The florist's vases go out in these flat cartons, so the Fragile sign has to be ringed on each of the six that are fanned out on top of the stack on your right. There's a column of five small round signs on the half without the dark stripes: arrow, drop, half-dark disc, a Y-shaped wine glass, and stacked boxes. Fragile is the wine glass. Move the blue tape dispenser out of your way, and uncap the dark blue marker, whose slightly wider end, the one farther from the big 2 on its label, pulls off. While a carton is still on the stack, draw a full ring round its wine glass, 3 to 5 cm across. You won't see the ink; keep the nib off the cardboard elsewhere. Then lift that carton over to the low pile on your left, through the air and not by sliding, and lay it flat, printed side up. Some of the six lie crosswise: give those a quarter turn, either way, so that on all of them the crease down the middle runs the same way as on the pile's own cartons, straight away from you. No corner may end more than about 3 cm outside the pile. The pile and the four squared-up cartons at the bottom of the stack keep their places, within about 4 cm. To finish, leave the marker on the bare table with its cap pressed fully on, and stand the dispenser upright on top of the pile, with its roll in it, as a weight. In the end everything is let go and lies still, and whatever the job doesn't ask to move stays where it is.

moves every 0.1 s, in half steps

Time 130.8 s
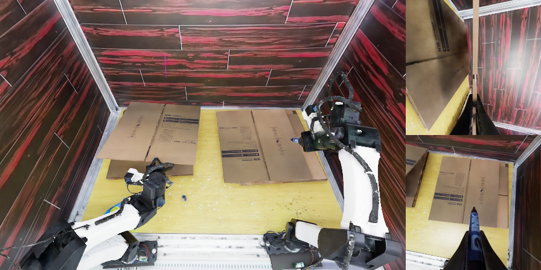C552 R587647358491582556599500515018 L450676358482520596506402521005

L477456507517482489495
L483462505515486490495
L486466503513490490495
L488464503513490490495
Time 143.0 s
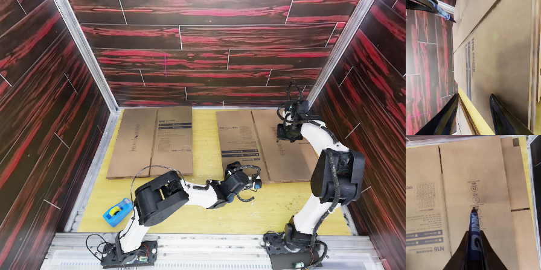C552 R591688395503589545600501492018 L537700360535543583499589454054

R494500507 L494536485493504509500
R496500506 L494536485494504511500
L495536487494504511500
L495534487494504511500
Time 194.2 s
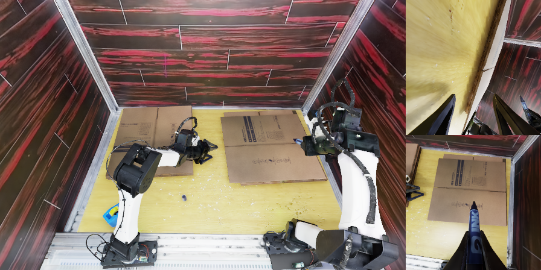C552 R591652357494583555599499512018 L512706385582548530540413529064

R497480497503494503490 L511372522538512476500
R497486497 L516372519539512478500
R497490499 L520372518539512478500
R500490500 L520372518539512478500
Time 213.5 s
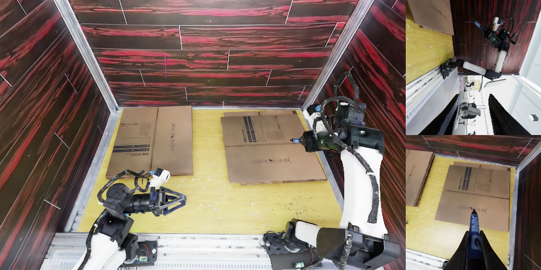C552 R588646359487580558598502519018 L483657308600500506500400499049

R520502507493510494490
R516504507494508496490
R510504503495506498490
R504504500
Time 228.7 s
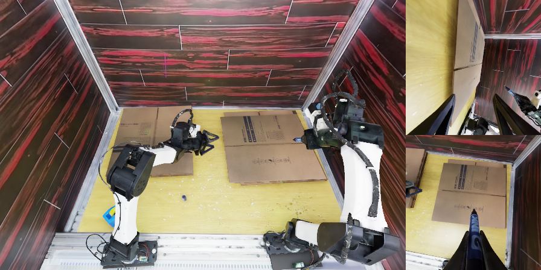C552 R590646360491583556599500515018 L513690388588534532532406512064

L500504500
L500504500
hold
L519524510504502500500
L536542516508504499500
L546554525513504499500
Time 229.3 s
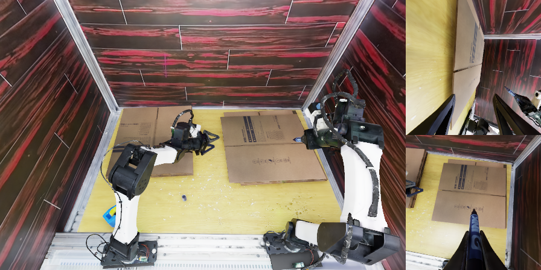C552 R590646360491583556599500515018 L515692389589533532531406510064

L545552521511504500500
L536544516511504500500
L526530517512502497500
L521528520512502497500
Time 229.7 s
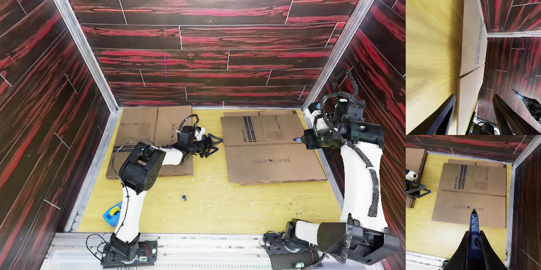C552 R590646360491583556599500515018 L519699390589532531531405508064

L519532516510502498500
L518532512508502499500
L517528510507502501500
L517526510507502501500
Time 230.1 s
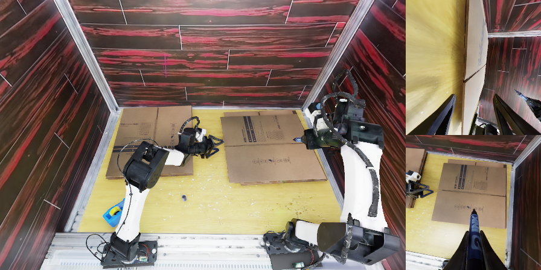C552 R590646360491583556599500515018 L520702391590531532531405507064

L517526510507502501500
L516530509507502501500
L514530507506502500500
L513524506
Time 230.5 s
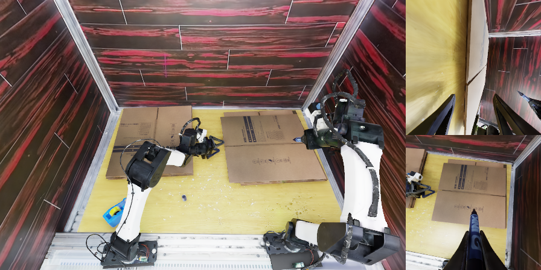C552 R590646360491583556599500515018 L521704391590531532531405506064

L511516506506502500500
L510512504
L510512504
L510514503
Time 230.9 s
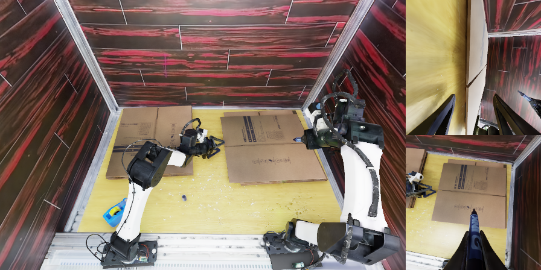C552 R590646360491583556599500515018 L522705392590530532530405504064

L505512502
L503504501
hold
hold
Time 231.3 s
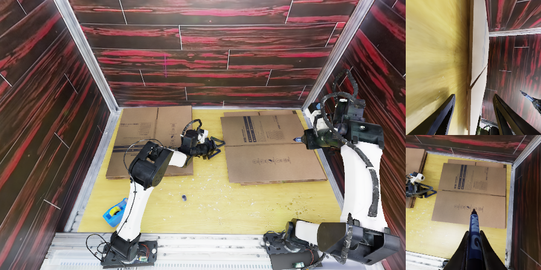C552 R590646360492583556599500515018 L523706392590530531531405504064

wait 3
L510498492500502500500
L520498481498504501500
L528498474498506501500
L533498470498508501500
L531498470498508501500
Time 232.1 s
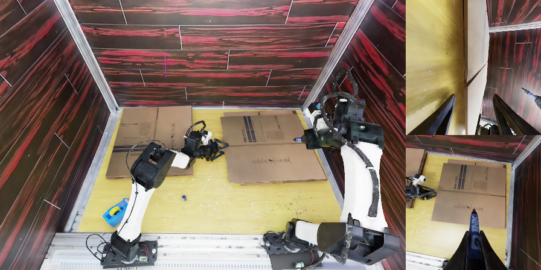C552 R590646360492583556599500515018 L527706388591530528531405502064

L528498472498508501500
L519500477498506501500
L514502481496504501500
L509476490497502499500
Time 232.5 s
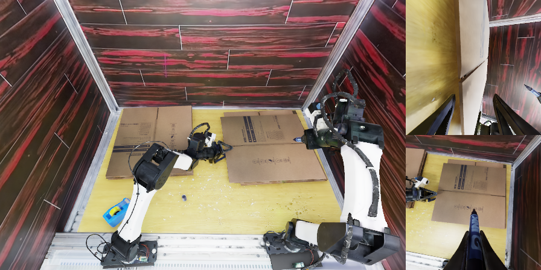C552 R590646360492583556599500515018 L531706385592530525531405501064

L505448496500502496500
L499438498502502484480
L498428501506502472480
L495430498507502465469
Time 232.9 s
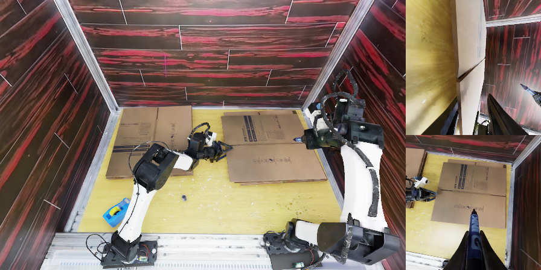C552 R590646360492583556599500515018 L532703385593525526526403500040

L489442494507504463479
L485468489502504467472
L481492490497504471482
L479518491490502485485
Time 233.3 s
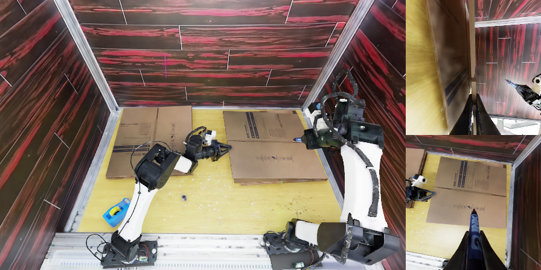C552 R590646360492583556599500515018 L532698385596510525511401498006

L481528490488502496494
L483478494492500501495
L484436498493500503495
L464404495496490501495
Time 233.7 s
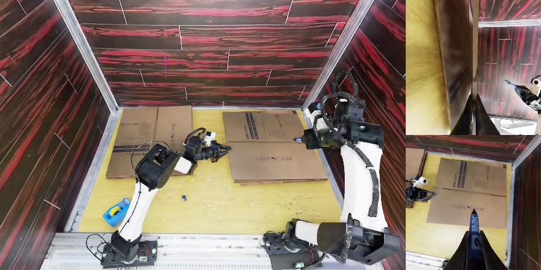C552 R590646360492583556599500515018 L531698384596511525511401501005

L443378493499480498495
L424388487503468497495
L413402487507462495495
L408418485507460495495
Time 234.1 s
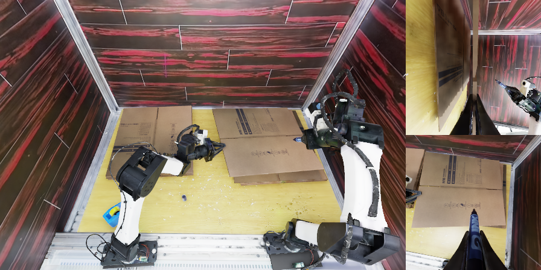C552 R590646360492583556599500515018 L522687380592514537514401505005

L431438493507470495495
L433438488509470494495
L430438476507468495495
L417436460507464495495
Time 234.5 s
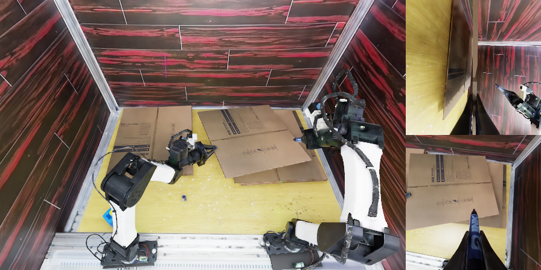C552 R590646360492583556599500515018 L511685375585519550516402509005

L436432474508470493495
L438436473510468492495
L434448464506466493495
L420460450501462497495
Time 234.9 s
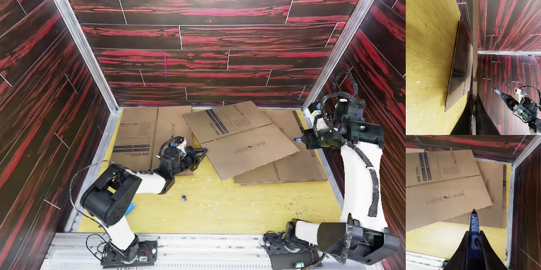C552 R590646360492583556599500515018 L501681370576520562517402511005

L444456462504472494495
L445456464505470496495
L440466457503468497495
L425476442499462498495
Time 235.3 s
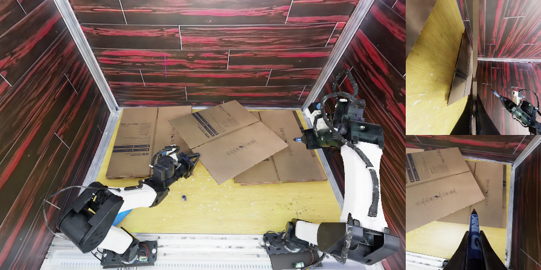C552 R590646360492583556599500515018 L493678362566522572517402514005

L443476460501470497495
L437478467503466497495
L430482465501460497495
L424488455499460498495
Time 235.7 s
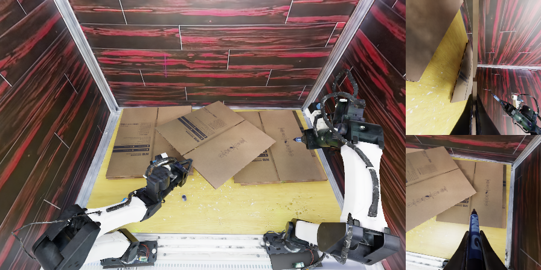C552 R590646360492583556599500515018 L485677354555523580518403516005

L417480460503454497495
L409480467503448497495
L405486478502444495495
L404488487502442495495
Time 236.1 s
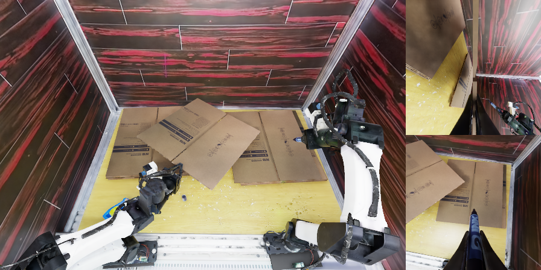C552 R590646360492583556599500515018 L475672348538520590514402516005

L405490506501442493495
L410492517500442494495
L413492535500444494495
L418486548501446493495
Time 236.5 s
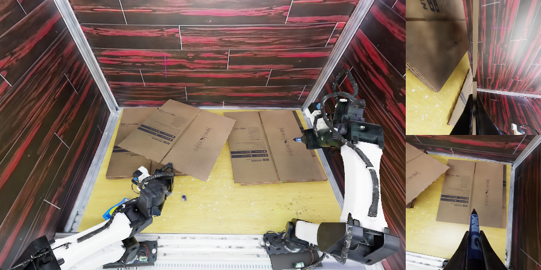C552 R590646360492583556599500515018 L465674351515523596512403522005

L437478542504458490495
L441470536508460488495
L448466532510466487495
L451466533510466487495
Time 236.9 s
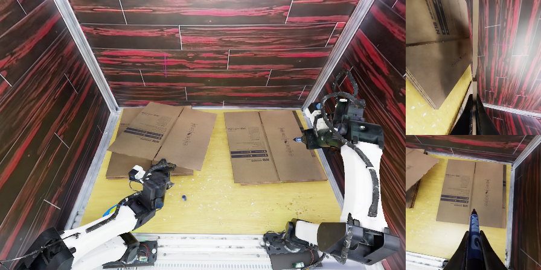C552 R590646360492583556599500515018 L457676356498526597510404526005

L455466527511470489495
L460466518511472489495
L462464513511474489495
L462466513511474489495
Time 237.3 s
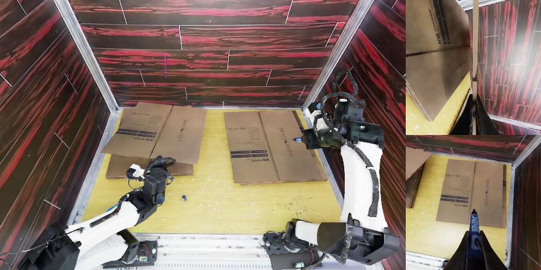C552 R590646360492583556599500515018 L453674359489525596506404526005

L461472511509476490495
L462478509508476493495
L464480506506476493495
L465480505506478493495
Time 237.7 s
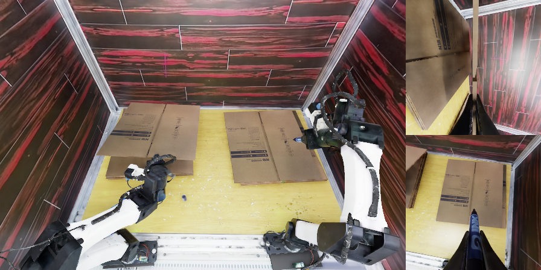C552 R590646360492583556599500515018 L451674360482525595504404526005

L469478504506482493495
L475480501506484493495
L479480502507488495495
L483480500507490495495
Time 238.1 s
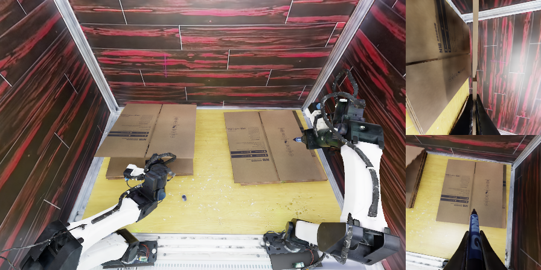C552 R590646360492583556599500515018 L449673360480525595503404526005

L483480500509490494495
L483480500509490494495
L486482501507490495495
L489482500507494495495
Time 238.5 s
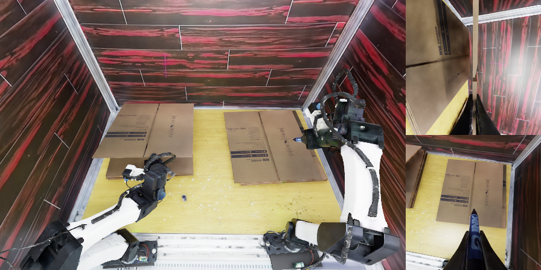C552 R590646360492583556599500515018 L448673360477524594502403525005

L494484500507496495495
L497490499
L500496500
hold
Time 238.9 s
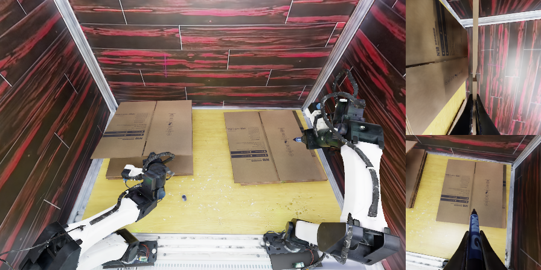C552 R590646360492583556599500515018 L447671360475522594500403523005

hold
hold
L502504499
L502504499
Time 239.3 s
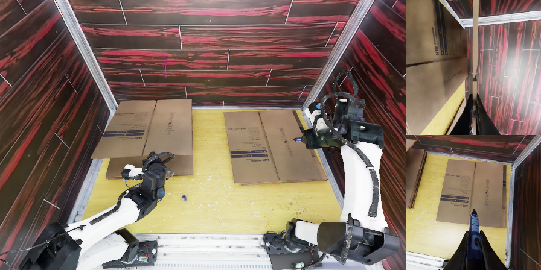C552 R590646360492583556599500515018 L447671361475522594499403522005

L502504499
L502506499
L503508501507500497495
L503510503518500491495
L503530501519498493495
L500542500516498496495
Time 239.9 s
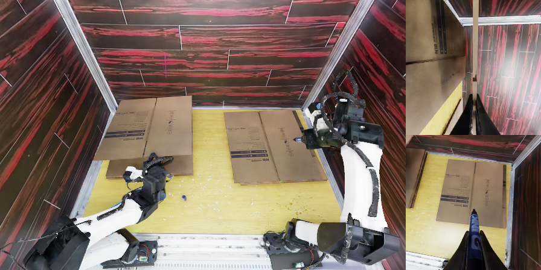C552 R590646360492583556599500515018 L447674361475517595495402517005

L499542498516498498495
L499536496518498497495
L499540496516498498495
L500542494513500499495
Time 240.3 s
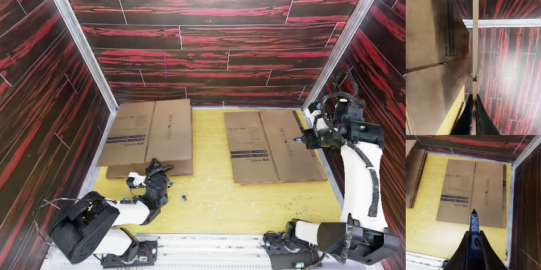C552 R590646360492583556599500515018 L446684361473514595496401513005

L501552493503502503506
L503562490494504507500
L503542492493504505500
L502544488481506507509
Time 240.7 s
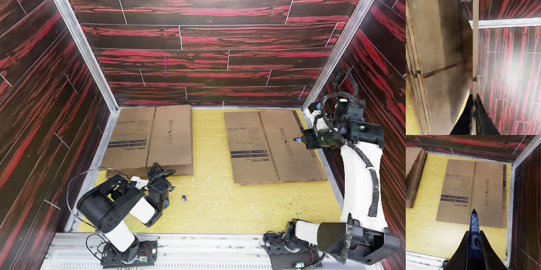C552 R590646360492583556599500515018 L446692361473515595498401515005

L500556483469508508500
L501564480460510507514
L503572480454512508500
L505572481449514507500
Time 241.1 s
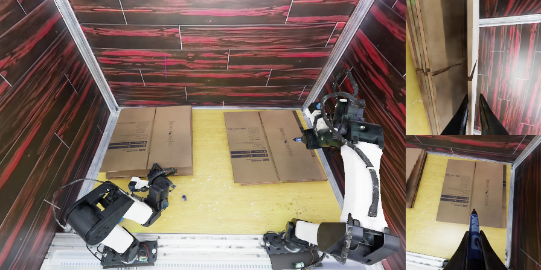C552 R590646360492583556599500515018 L446694359475524594497403524018

L504568483448514506500
L503572481444514505506
L503580480439514505506
L500578483437510504518
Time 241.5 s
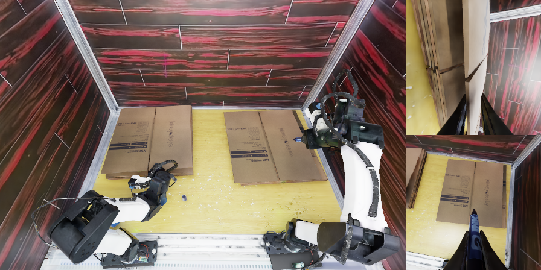C552 R590646360492583556599500515018 L447698360479539589497408540027

L496570489436508502516
L494552468452504504508
L490540444469502508500
L488536416473504513500
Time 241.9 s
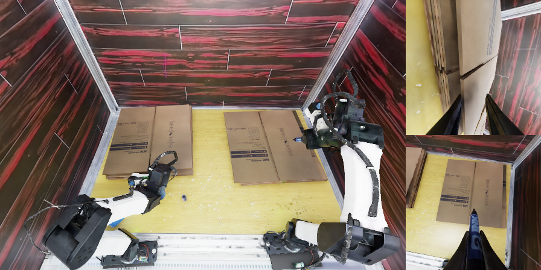C552 R590646360492583556599500515018 L447699360480551584495414551039

L484534407471504518500
L486506432476504516517
L489488455480502514517
L496470474486504512509
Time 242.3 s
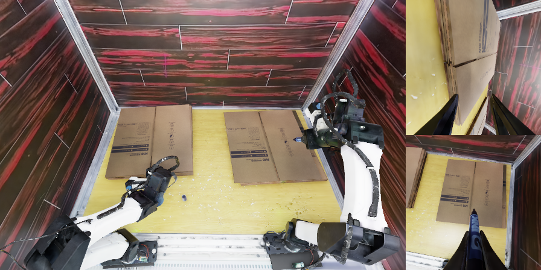C552 R590646360492583556599500515018 L448693354482552584497415552055

L501474482487504510500
L526486483488512518500
L546502481486520529500
L545512482486520529500
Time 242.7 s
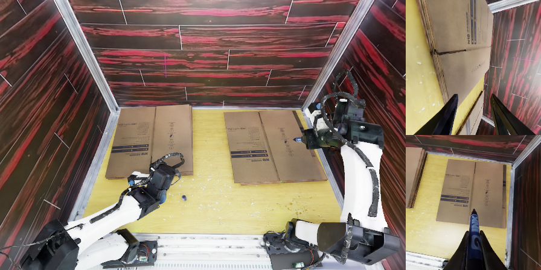C552 R590646360492583556599500515018 L455685354487549586501413550055

L549520487488520535500
L555526491490522539500
L561528491491524538500
L567522495496526538500
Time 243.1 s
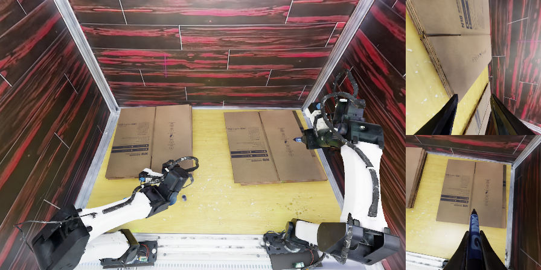C552 R590646360492583556599500515018 L465687354492549587517415549055

L568516499500528537500
L567514501500526537500
L569516500500528537500
L574514501500528539500
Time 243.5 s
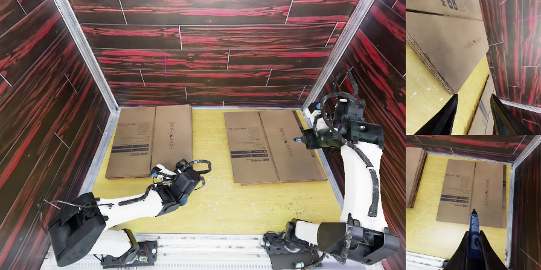C552 R590646360492583556599500515018 L478686355498545589533416543055

L568518499500528537500
L573520499500528539500
L575520500501530540500
L571520500500528539500
